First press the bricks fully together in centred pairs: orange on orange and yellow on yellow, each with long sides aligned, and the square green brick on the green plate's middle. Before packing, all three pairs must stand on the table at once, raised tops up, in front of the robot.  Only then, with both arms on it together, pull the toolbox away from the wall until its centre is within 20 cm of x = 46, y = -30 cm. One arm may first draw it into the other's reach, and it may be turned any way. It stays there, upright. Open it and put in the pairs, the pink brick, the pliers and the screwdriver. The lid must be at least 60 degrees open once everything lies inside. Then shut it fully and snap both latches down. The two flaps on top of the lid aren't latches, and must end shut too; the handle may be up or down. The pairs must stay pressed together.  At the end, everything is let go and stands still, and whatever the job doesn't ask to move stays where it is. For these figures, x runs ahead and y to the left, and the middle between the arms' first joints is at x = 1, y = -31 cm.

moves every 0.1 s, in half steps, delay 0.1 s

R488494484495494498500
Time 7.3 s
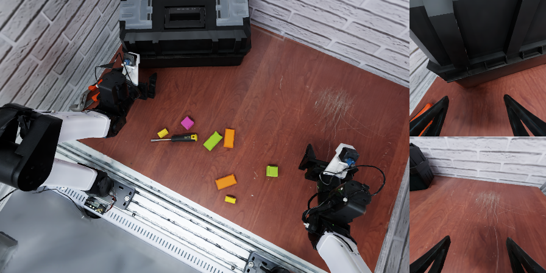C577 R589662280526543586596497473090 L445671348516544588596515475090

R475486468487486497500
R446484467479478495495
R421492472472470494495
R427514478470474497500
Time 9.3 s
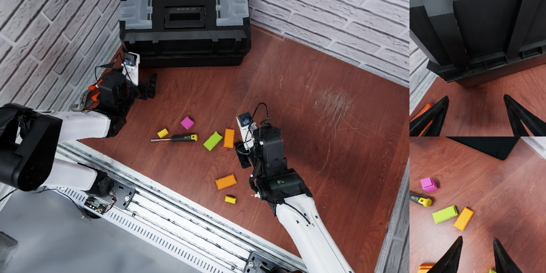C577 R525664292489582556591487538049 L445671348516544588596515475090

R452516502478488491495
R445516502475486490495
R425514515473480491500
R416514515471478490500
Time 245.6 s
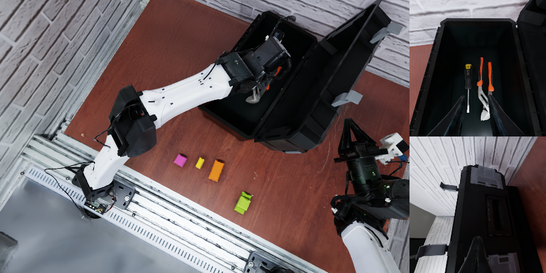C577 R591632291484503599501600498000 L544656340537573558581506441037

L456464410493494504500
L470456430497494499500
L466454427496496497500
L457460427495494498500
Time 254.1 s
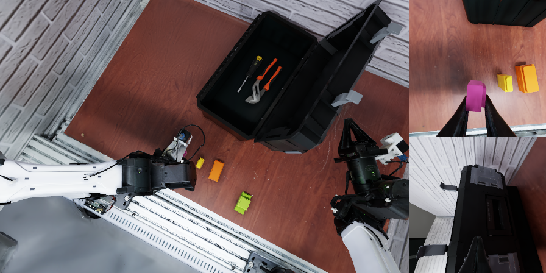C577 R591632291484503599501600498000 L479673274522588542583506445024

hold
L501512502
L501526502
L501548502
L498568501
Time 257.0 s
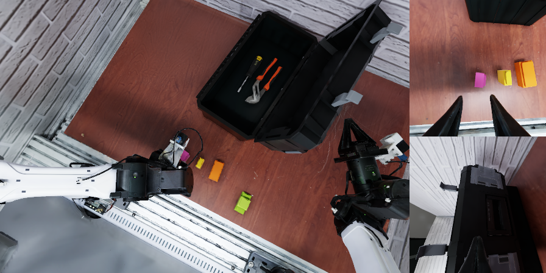C577 R591632291484503599501600498000 L477671272521588543584506445044

hold
hold
hold
hold
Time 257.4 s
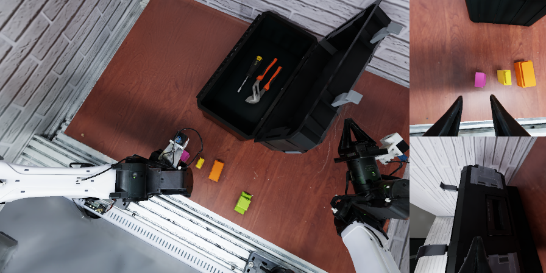C577 R591632291484503599501600498000 L477671272522588543584506446044

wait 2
L516516514503510496500
L529534531504520496500
L530550530504520496500
L521562525503518501500
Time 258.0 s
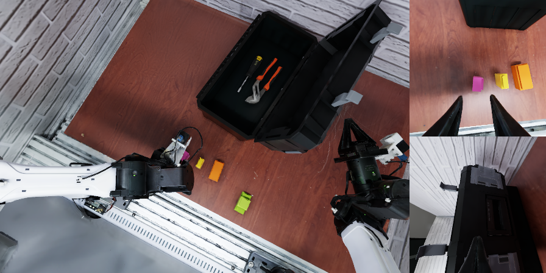C577 R591632291484503599501600498000 L479673276525586544582505443044

L521562510500516500500
L519558506497512499500
L513552505496508497500
L511548504497506499500
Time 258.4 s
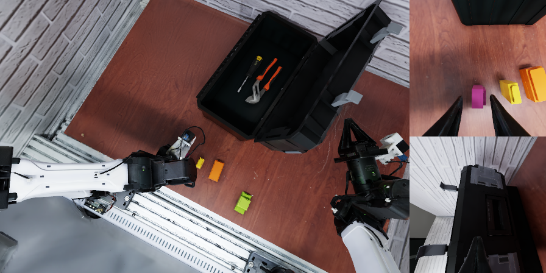C577 R591632291484503599501600498000 L482680277527586544579507439044

L507536501
L504526498
L499520498496502500460
L495520498496502502460
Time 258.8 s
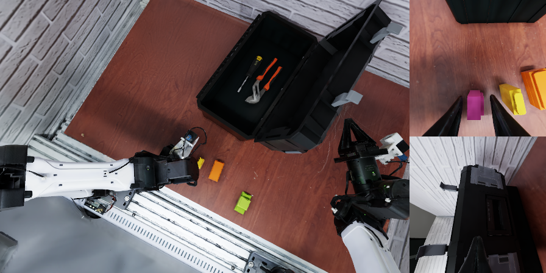C577 R591632291484503599501600498000 L483682278529585544578506438024

L492520497495502503476
L490522498496502504478
L489520496496502504478
L487520495496502506478
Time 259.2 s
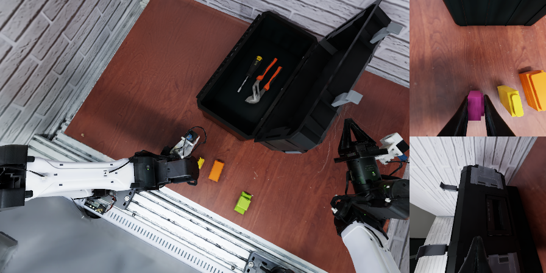C577 R591632291484503599501600498000 L484682278530585544578504438023

L484506495496502506490
L484492495495500507490
L484468495495500507490
L484446495496500506490
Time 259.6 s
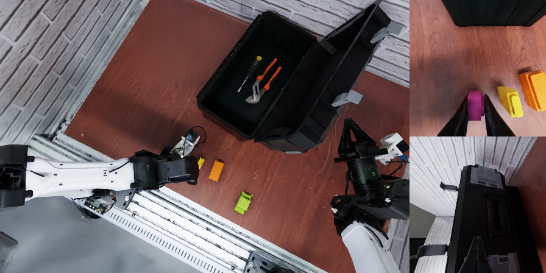C577 R591632291484503599501600498000 L483682278529586543578505437023

L495432498
L500430500
L497454499
L492476497
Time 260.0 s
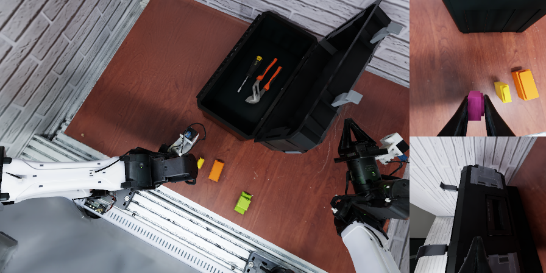C577 R591632291484503599501600498000 L483674278529586543578505437023

L495486498
L499484498
L502482499
L504482500
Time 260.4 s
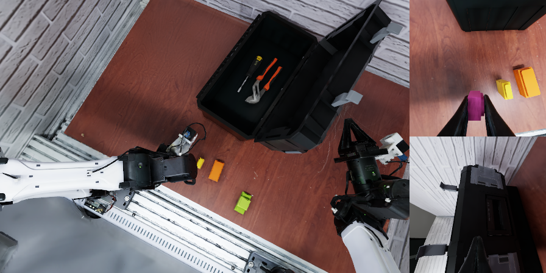C577 R591632291484503599501600498000 L482674277527587542578507437023

L507482501
L507486501
L504492500
hold
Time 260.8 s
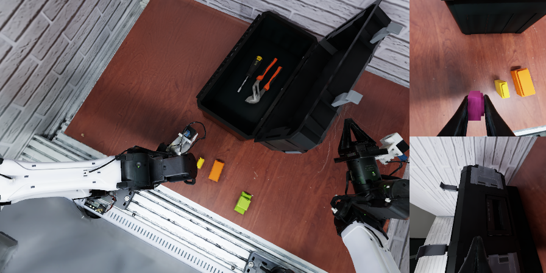C577 R591632291484503599501600498000 L482672278528586542578506437023

hold
hold
hold
L506474504
L511448508
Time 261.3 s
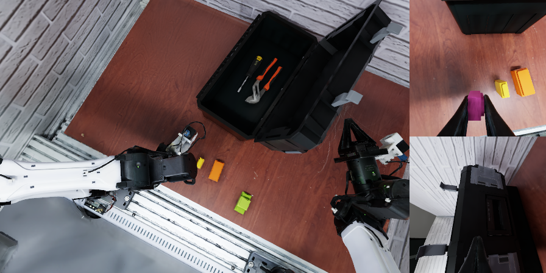C577 R591632291484503599501600498000 L482671278528586542578506437023

L536424531
L551416553
L553438565503500505490
L547468559501504511490
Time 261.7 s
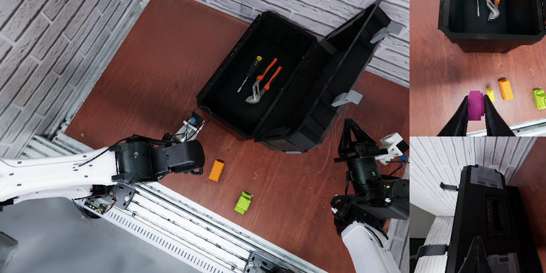C577 R591632291484503599501600498000 L492655285532584544580500440023

L540490554500508513490
L526502534500508513490
L532498538498508510490
L537494544498506510490
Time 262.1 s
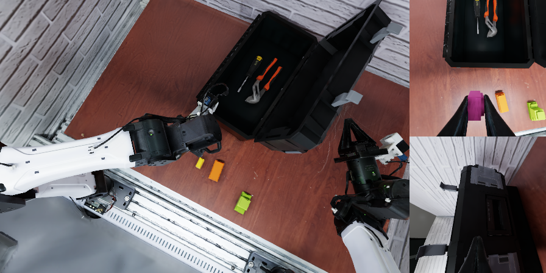C577 R591632291484503599501600498000 L498651292530584544580503440023

L550490560499504507490
L536498545499504507490
L535506543499506507490
L539510548500506509490
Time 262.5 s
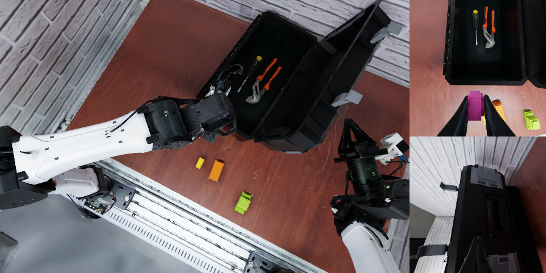C577 R591632291484503599501600498000 L506648300530584544580503440023

L553508563499504507490
L539512548499504507490
L536516547499504507490
L540518549499506507490
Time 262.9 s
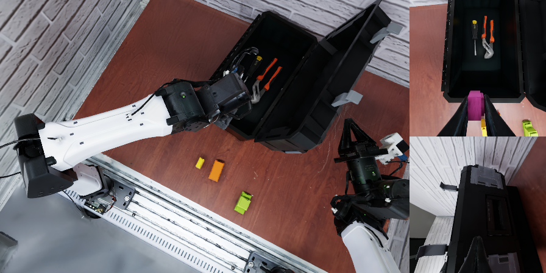C577 R591632291484503599501600498000 L513646308530584545580504440023

L554518565498504505490
L538522550498504505490
L536526549499504507490
L540528549499504507490
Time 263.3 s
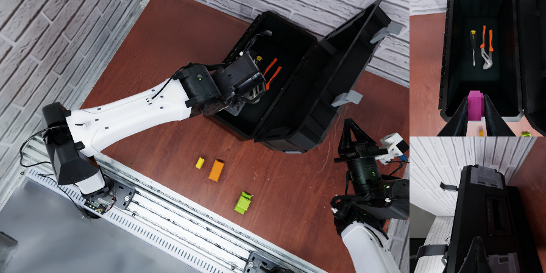C577 R591632291484503599501600498000 L520646317530584545580503440023

L556526564498504505490
L537530548499504507490
L532542547497504508490
L535550548496504511490
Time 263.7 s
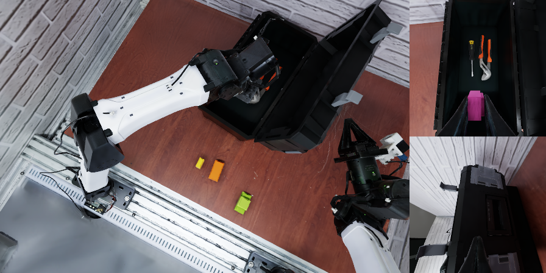C577 R591632291484503599501600498000 L528647325530584546580504441023

L553552561497504508490
L535552548497504508490
L516576532495504509490
L510590524494504510490
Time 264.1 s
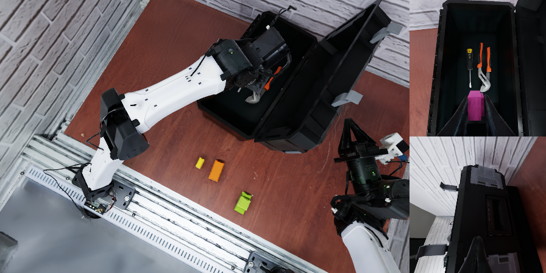C577 R591632291484503599501600498000 L535650333530584546580504440023

L519606529495504509490
L519626529495502509490
L517624525496502506490
L512604521
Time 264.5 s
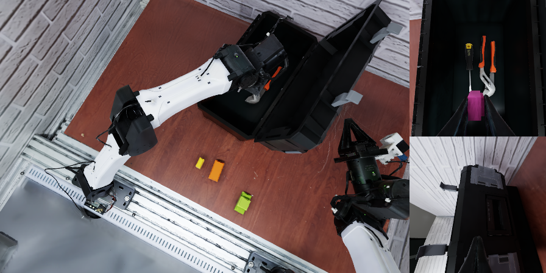C577 R591632291484503599501600498000 L537664335526586543580505440023

L512586519
L510578515
L507574514
L504572512499504503490
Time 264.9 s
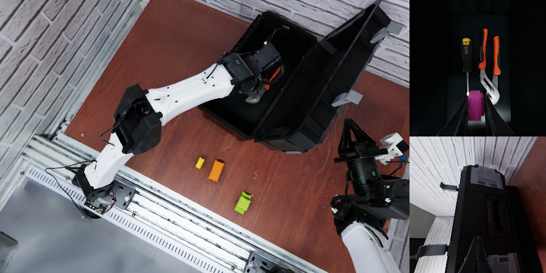C577 R591632291484503599501600498000 L538671336527586543580505440023

L504570512
L501564511
L497562508497502504490
L495562507496502506490
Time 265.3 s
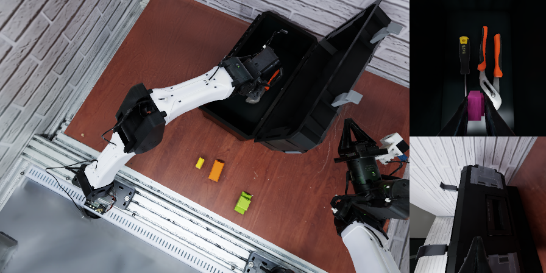C577 R591632291484503599501600498000 L539674337528585543580504440023

L495564507496502506490
L496566506498502505490
L496558506
L496552504
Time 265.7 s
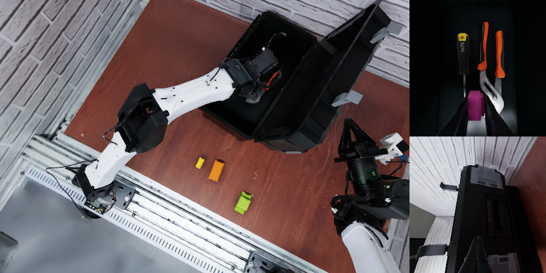C577 R591632291484503599501600498000 L539677337528586543580504440023

L496546506
L494546505
L494546505498502505490
L493546504496502506490
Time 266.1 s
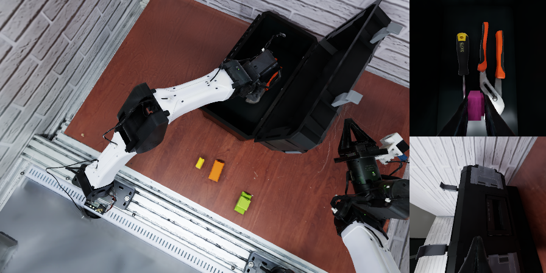C577 R591632291484503599501600498000 L539678337528585543580504440023

L493542504496502506490
L495528503
L496514502
L495514498
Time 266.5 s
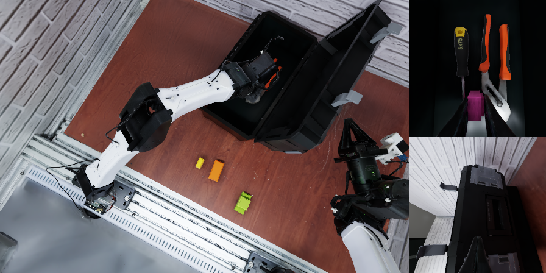C577 R591632291484503599501600498000 L539681338528586543579505439023

L494514496
L494512496
L494512496
L494512496
L494512496
L494512496
L494512496
L494512496
L494506496
L494500496
L494500496499500503514
L494500496499500503513
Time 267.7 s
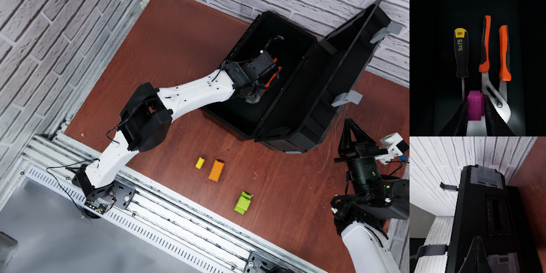C577 R591632291484503599501600498000 L539681338528586543579505439023

L494500496497500504511
L501488497
L507484496
L507484496
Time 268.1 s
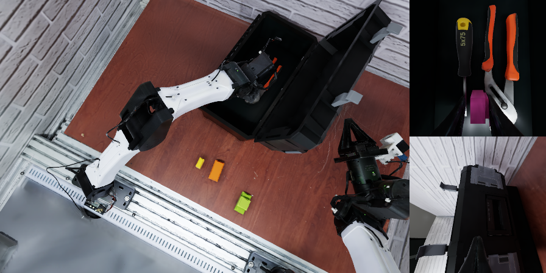C577 R591632291484503599501600498000 L537683338526587542579506440034

L505456493
L503428492503500496500
L503382487504498494500
L502340486506496490500
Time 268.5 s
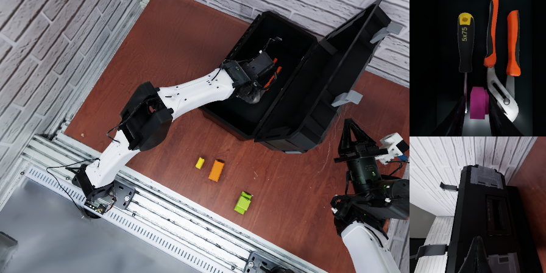C577 R591632291484503599501600498000 L536682337522589539579507439034

L505350491510496488500
L493334472511496486500
L481328452509494487500
L486352458510494488500
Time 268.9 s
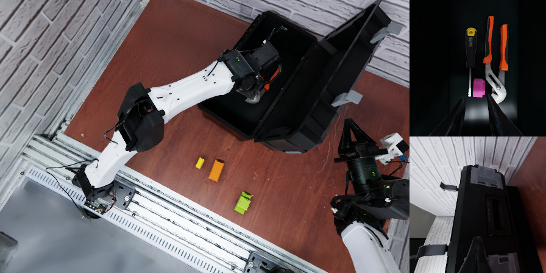C577 R591632291484503599501600498000 L534669334522590538579507440034

L477378449510494488500
L467410443510492488500
L455426431509492491500
L477422453513492485500
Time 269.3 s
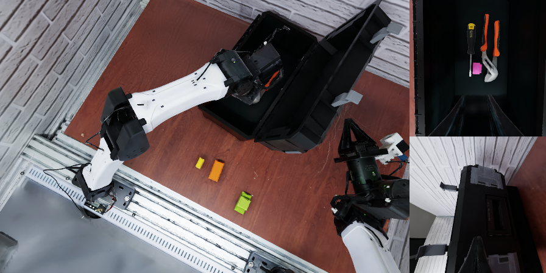C577 R591632291484503599501600498000 L527662323518591536579509440034

L489418459514492479500
L483428457514490479500
L467440443512490483500
L481438458513490480500
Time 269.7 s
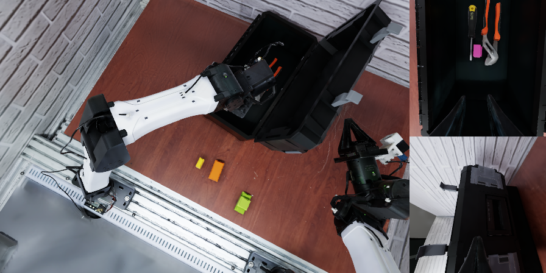C577 R591632291484503599501600498000 L521661314516592536580509441034

L486436458512490479500
L483440457512488479500
L469448442512488483500
L481446453511490481500
